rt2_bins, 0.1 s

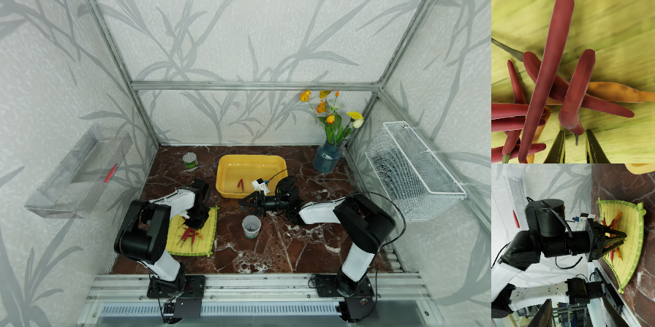R 251 66 166, 0 99 -14, -3 -14 -99, 43. L 234 250 20, -1 0 -100, 91 -40 -1, 18. Camera -128 59 868, 64 -1 -76, 0 -100 0

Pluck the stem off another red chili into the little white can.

0 128 128 128 128 128 128 137 128 127 129 127 129 127 204
